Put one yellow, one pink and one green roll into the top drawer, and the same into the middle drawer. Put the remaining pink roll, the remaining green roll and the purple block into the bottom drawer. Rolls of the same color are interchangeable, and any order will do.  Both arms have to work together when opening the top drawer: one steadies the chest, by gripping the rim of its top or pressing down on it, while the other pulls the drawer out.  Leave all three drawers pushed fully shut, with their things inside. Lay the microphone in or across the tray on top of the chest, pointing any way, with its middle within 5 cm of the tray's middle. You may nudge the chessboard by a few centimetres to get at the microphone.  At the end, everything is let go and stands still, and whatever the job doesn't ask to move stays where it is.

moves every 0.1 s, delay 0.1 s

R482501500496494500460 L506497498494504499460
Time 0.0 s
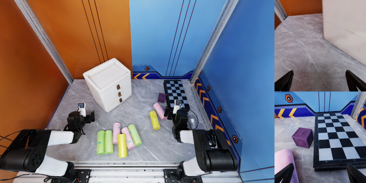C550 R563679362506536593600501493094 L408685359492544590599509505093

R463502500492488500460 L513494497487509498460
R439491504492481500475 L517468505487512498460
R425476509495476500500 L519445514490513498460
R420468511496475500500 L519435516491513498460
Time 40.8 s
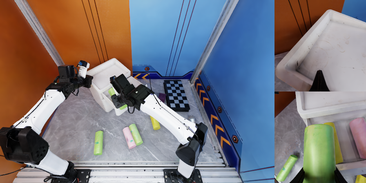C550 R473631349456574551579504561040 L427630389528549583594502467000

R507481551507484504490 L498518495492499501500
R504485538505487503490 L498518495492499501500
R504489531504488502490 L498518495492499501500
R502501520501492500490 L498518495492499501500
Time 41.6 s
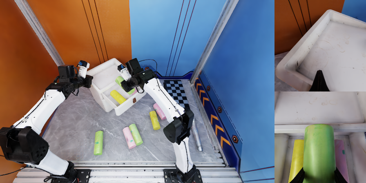C550 R480635373453575546570501571040 L427630389528549583594502467000

R501525501497501494490 L498518495492499501500
R500531500496501493490 L498518495492499501500
R500534499495501492490 L497518495492499501500
R496529498495500495490 L498518495492499501500
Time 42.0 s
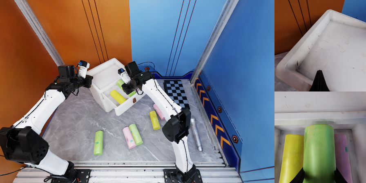C550 R481643374459581543571499570040 L427630389528549583594502467000

R490522496496499498490 L498518495492499501500
R489511495 L498518495492499501500
R492509496 L498518495492499501500
R494505498 L498518495492499501500
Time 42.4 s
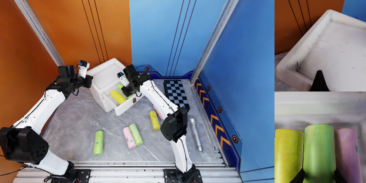C550 R480649373462584539571499570040 L427630389528549583594502467000

R494501499 L498518495492499501500
R494498500 L497518495492499501500
R494497500 L497518495492499501500
R494497500 L498518495492499501500
R495497500 L498518495492499501500
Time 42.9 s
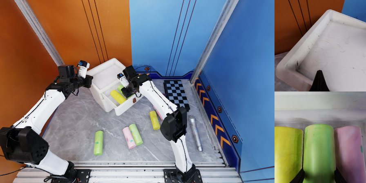C550 R480651373462584538571500571040 L427630389528549583594502467000

R496498500 L498518495492499501500
R498498501 L497518495492499501500
R499498501 L498518495492499501500
L498518495492499501500
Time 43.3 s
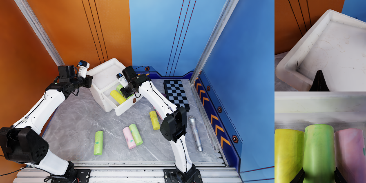C550 R479651373462584539571500571040 L427630389528549583594502467000

L498518495493499501500
L497518495492499501500
L497518495492499501500
L498518495492499501500
L498518495492499501500
L498518495492499501500
L498518495492499501500
L498518495492499501500
L498518495492499501500
L497518495492499501500
L497518495492499501500
L498518495492499501500
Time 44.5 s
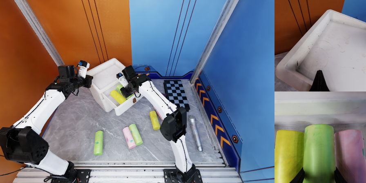C550 R479650373461583539571500571040 L427630389528549583594502467000

L498518495492499501500
L498518495492499501500
R501501500499500500515 L498518495492499501500
R501500500500500500515 L498518495492499501500
R496478501504499507514 L498518495492499501500
R491457501509498514500 L497518495492499501500
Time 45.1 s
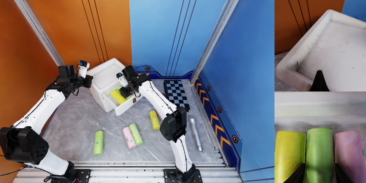C550 R478650373460583539571500571053 L427630389528549583594502467000

R497443496512498516500 L497518495492499501500
R504433489515498516500 L498518495492499501500
R522443475513498512500 L498518495492499501500
R534457467511499509500 L498518495492499501500
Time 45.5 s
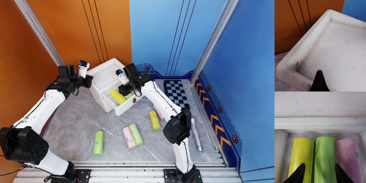C550 R477640371450575544568503573054 L427630389528549583594502467000

R544480459509499506500 L498518495492499501500
R547494457508499504500 L498518495492499501500
R542510460508499504500 L498518495492499501500
R537519465508500504500 L497518495492499501500
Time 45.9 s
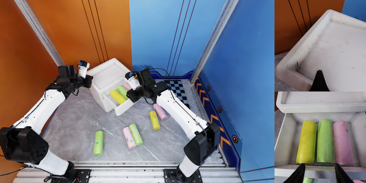C550 R491636357447570547569503573054 L427630389528549583594502467000

R522524482507501503500 L497518495492499501500
R509525497506502503500 L497518495492499501500
R487514523508503505500 L498518495492499501500
R474508538509504506500 L498518495492499501500
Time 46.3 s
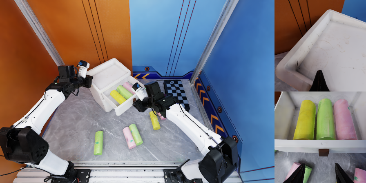C550 R498645350446568549569503572054 L427630389528549583594502467000

R460500552513505510500 L498518495492499501500
R453493557516504513500 L498518495492499501500
R450484556519504515500 L498518495492499501500
R451479556520504516500 L498518495492499501500
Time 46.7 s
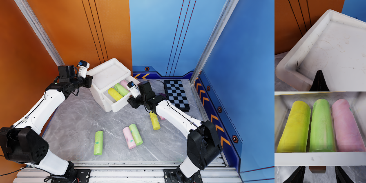C550 R487652364443562554571503571054 L427630389528549583594502467000

R457479550519504515500 L498518495492499501500
R463481544517504514500 L497518495493499501500
R471482537515504512500 L497518495492499501500
R475483532513504510500 L497518495492499501500
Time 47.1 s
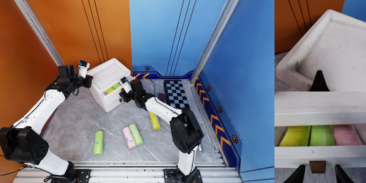C550 R473653377437548561571502571054 L427630389528549583594502467000

R480488523510502507500 L498518495492499501500
R483493515507499505500 L498518495492499501500
R490493508505499503500 L498518495492499501500
R494493504503500502500 L498518495492499501500
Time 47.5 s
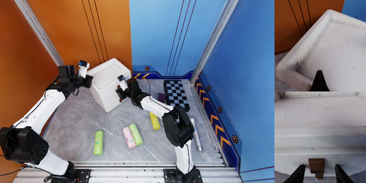C550 R467653384435540564571502571054 L427630389528549583594502467000

R496493502503500502500 L498518495492499501500
R497493501503500502500 L498518495492499501500
R497494501503500501500 L498518495492499501500
R497494501503500501500 L498518495492499501500
R497494501 L498518495492499501500
R497494501 L497518495493499501500
R497494501 L497518495492499501500
R497495501 L498518495492499501500
R497494501 L498518495492499501500
R503492494504499503500 L498518495492499501500
R508489487506498505500 L497518495492499501500
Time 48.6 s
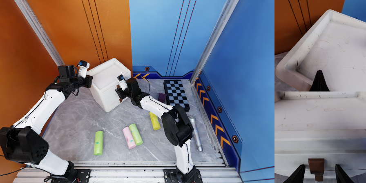C550 R467653384435540564571501571054 L427630389528549583594502467000

R509501486506499505500 L498518495492499501500
R511513485504499503500 L498518495493499500500
R510522490 L498518495493499500500
R510530492500500500500 L498518495493499501500
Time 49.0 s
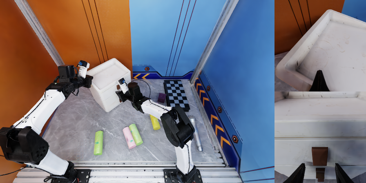C550 R467656382433533566570500571054 L427630389528549583594502467000

R507531496498501499500 L499518495493499501500
R505536499496501497500 L498518495492499501500
R502541503493501495500 L497518495493499501500
R501543504491502494500 L497518495493499500500
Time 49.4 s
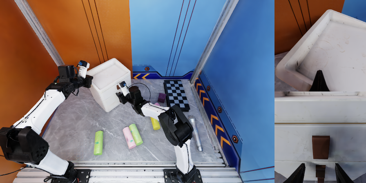C550 R467660382432529567570499571054 L427630389528549583594502467000

R499533506491502494500 L498518495493499501500
R497519508494501496500 L499518495492499501500
R500511505495501497500 L499518495493499501500
R503510503495501497500 L498518495493499500500
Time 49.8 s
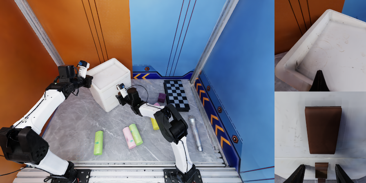C550 R465667384433533566570500571054 L427630389527549583595502467000

R504510501495501497500 L498518495493499500500
R504510501495501497500 L499517495493499500500
R504511501496501497500 L499517495493499500500
R504511501496501497500 L499517495493499500500
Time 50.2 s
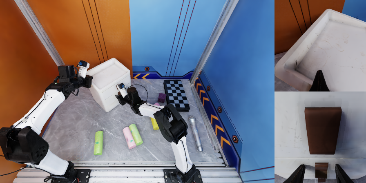C550 R465667384433533566570500571054 L427630389527549583595502468000

R504510501496501497500 L498517495493499500500
R504511501496501497500 L499517495493499500500
R504513501496501497500 L499517495493499500500
R504515501496501497500 L499517495493499500500
R504515501496501497500 L499517495493499500500
R504515501496501497500 L499517495493499501500
R504515501496501497500 L499517495493499501500
R504515501496501497500 L498517495493499501500
R504515501496501497500 L498517495493499501500
R504515501496501497500 L498517496493499501500
R504515501496501498500 L498517495493499501500
R504515501495501498500 L498517495493499501500
R504515501495501497460 L498517496493499500500
R505515500495501497460 L498517496493499500500
R506514501496501497464 L498517496493500500500
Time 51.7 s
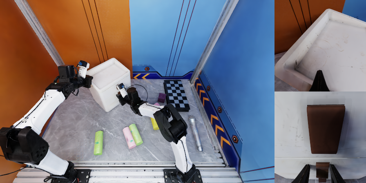C550 R465668384433533566570500571028 L427630389527549583595502468000

R504513498495500497481 L499517496493500500500
R510518490492499494481 L500517496493500500500
R517522482489498491481 L501517495493500500500
R528522469486498488490 L501517496493500500500
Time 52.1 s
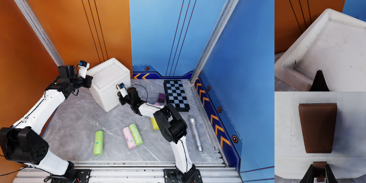C550 R465668385433534567571500571020 L427630388527550583595502468000

R537523455483497485490 L500517496493500500500
R544523445481496483490 L500517496493500500500
R547522442480496483490 L500517496493500500500
R547520441480496484490 L500517496493500500500
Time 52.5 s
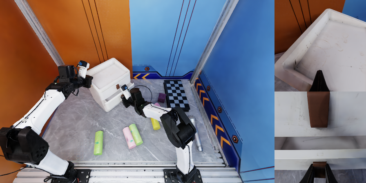C550 R474668376437545563571500571020 L427630388527550583595502468000

R546519440481496485490 L500517496493500500500
R542517444482496486490 L500517496493500500500
R540516447483496488490 L500517496493500500500
R535514453485496490490 L500517496493500500500
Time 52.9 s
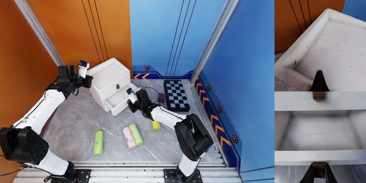C550 R486667364443558558571500571020 L427630388527550583595502468000

R531513456486496491490 L500517496493500500500
R525509465490498493490 L500517496493500500500
R522505474493500495490 L500517496493500500500
R517505479494500497490 L500517495493500500500
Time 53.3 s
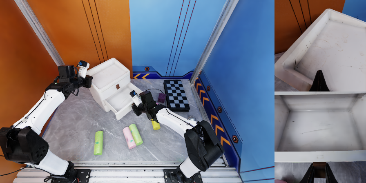C550 R493667357447565554571500571020 L427630388527550583595502468000

R513505483495500497490 L500517495493500500500
R510505485496500498490 L501517496493500500500
R509505485496499498490 L501517496493500500500
R510505486496500498490 L500517495493500500500
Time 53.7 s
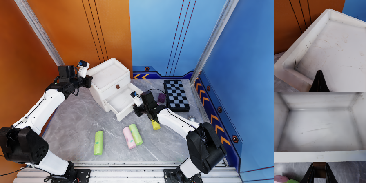C550 R495667356447567553571500571020 L427630388527550583595502468000

R510505486496500498490 L500517496493500500500
R508505487496499498490 L500517496493500500500
R506505490497499498490 L500517496493500501500
R505505490497499498490 L499517496494500501500
